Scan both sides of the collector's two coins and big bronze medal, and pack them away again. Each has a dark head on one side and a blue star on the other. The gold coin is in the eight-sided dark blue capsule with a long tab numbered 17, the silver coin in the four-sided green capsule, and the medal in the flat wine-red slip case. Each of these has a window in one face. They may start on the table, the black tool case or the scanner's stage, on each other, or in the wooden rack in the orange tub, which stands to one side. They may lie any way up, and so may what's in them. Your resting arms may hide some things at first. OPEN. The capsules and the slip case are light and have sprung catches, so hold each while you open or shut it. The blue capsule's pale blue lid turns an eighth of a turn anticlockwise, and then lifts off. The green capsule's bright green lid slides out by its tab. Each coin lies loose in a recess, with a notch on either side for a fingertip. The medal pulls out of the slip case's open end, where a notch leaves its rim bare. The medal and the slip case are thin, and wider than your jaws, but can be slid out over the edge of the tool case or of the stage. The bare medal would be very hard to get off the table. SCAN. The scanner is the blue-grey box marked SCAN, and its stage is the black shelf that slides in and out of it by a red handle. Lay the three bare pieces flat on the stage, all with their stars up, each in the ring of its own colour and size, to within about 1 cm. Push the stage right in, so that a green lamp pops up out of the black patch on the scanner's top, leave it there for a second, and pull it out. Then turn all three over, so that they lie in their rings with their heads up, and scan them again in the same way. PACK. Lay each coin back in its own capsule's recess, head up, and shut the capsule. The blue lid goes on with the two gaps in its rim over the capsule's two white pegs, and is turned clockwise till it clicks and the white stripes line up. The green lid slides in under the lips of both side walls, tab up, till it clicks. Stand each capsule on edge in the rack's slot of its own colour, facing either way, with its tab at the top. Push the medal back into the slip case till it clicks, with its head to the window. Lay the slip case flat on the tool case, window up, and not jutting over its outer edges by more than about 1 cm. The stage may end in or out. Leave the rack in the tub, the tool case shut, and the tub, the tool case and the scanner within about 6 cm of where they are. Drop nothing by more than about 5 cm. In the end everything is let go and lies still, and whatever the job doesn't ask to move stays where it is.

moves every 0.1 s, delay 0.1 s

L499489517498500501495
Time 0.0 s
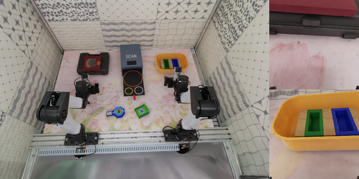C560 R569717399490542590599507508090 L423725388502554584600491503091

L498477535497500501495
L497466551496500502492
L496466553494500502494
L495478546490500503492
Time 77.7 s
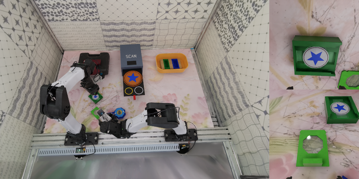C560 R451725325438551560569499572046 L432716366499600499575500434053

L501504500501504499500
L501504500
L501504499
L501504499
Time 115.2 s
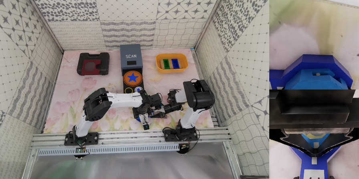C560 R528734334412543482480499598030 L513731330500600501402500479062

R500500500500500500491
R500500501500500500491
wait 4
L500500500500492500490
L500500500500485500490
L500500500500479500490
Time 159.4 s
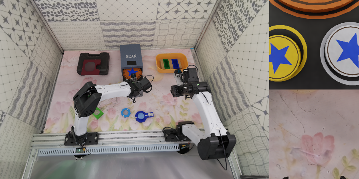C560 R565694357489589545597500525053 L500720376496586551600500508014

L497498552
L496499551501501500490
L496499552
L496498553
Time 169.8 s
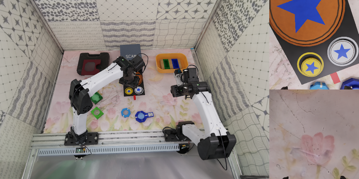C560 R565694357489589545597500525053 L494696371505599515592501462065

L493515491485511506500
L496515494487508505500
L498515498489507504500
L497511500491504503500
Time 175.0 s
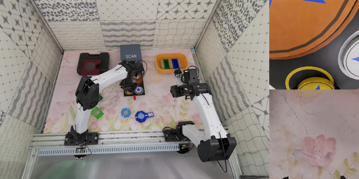C560 R563692356482585550595502531054 L494712368501600501587499451040

R476496498511484511506 L498474492496496485500
R472495497513481513507 L498471488494496479500
R470492496515479514500 L501464488495496474500
R468490497516477515505 L508459489497496471500
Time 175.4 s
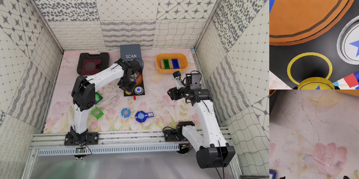C560 R558691355468577555590507542062 L491709365513599494589486457040

R467490497516477515500 L512461488497497470500
R466489496517476515505 L513464487496498469500
R465488495517476515500 L513464488496498469500
R466486495518476515505 L513463489497497469500
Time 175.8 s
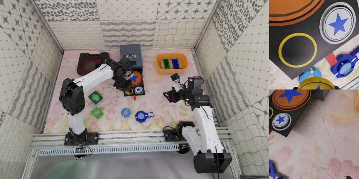C560 R549689354445562557578512562068 L491703360540591490584460463040

R466485495518477515500 L514460489497497468500
R467484494519477515505 L514459488497497468500
R467485492518476516500 L514458489497498467500
R467484492519476516505 L514458489497498467500
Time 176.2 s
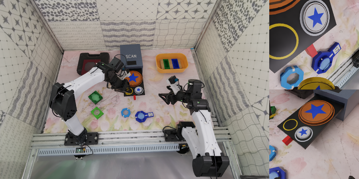C560 R542687353430547554565512575073 L491698357559580489575441470040

R467483491519476516500 L514457489498498467500
R468481490520476515500 L513455489498498467500
R469480489519476516500 L513453490498498467500
R470480489519477516500 L512452491499498466500
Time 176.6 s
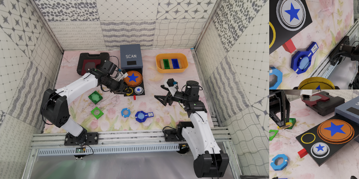C560 R534684351415528544547506588076 L493692353578562489559422478040

R471481489518477516500 L512452491499498466500
R471481489518478516500 L511451490499498466500
R473479489519478516500 L510448491500499466500
R474478488520478516500 L509446491501499465500
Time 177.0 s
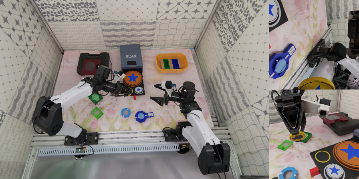C560 R526683350404510528528501596076 L494688349591540492538409487040

R476476487521479515500 L509446491502499466500
R483476487519485512500 L507450494504500473500
R485477486517489509500 L506454497506502480500
R487478486515493507500 L504458499509503486500
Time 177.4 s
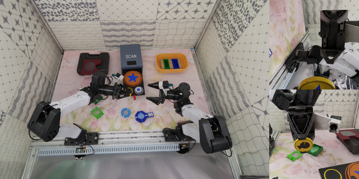C560 R519680349401496513513493599076 L495682349598519495519402493040

R487486489509495504500 L502467496509503490500
R489493494504497503500 L502473495508503492500
R490495498502499502500 L501476495507503493500
R490496501 L500480496507502494500
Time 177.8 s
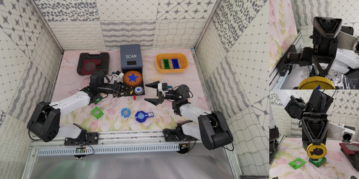C560 R516677346400492506507486599076 L496677348599513495513401489040

R490495502502500502500 L501487497505502497500
R491495503 L501493499503501498500
R494497503 L501498500
R497496502 L501499501
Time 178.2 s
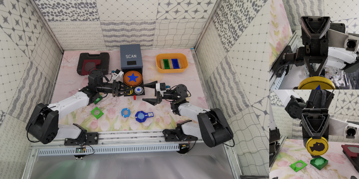C560 R513677346400491505506486599076 L496674348599510494509402485040

R498497502
R499497502
R499497501
R498497501
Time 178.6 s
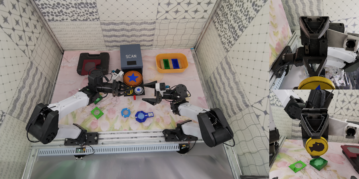C560 R513677346401491506507486599076 L496674347599510494509402485040

R498498501
R499498501
hold
hold
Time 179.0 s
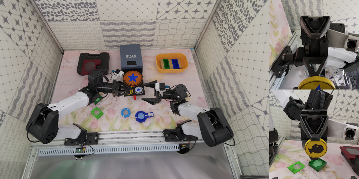C560 R513676346401490506507485599076 L496674348599510494509402485040

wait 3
R487499502
R475498503499500499500
R476499504
R479502508497503499500
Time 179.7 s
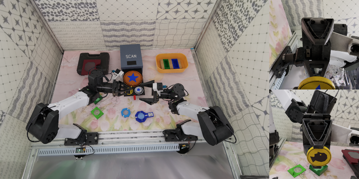C560 R506674345401490502504483598076 L496674348599510494509402485040

R482505509496504498500
R481505507496503498500
R487503506498503498500
R490503506498503499500
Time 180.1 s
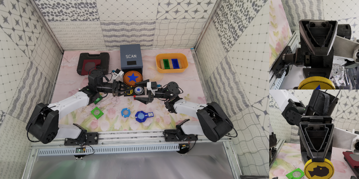C560 R501674347401490505507484598076 L496674348599510494509402485040

R491504505498502499500
R490504504
R490502503
R491501502
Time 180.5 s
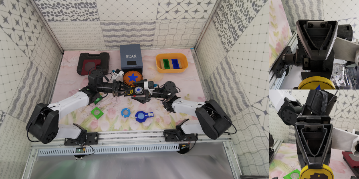C560 R498674348401491506507485599076 L496674348599510494509402485040

R492501501
R495502502
R498503501
R499502501
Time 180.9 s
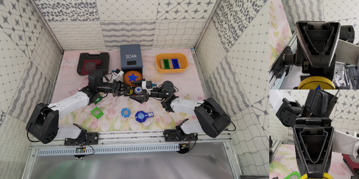C560 R496674348401491507508484598076 L496674348599510494509402485040

R500500500500500500500
hold
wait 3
R500500499500500500460
R500500499500500500460
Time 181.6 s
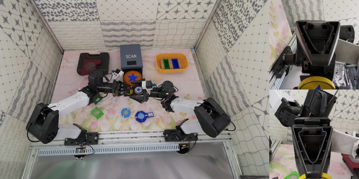C560 R496674348401490507508484598058 L496674348599510494509402485040

R500500499500500500476
R500500498500499499495
R500500498500499499495
R500500498500499500495
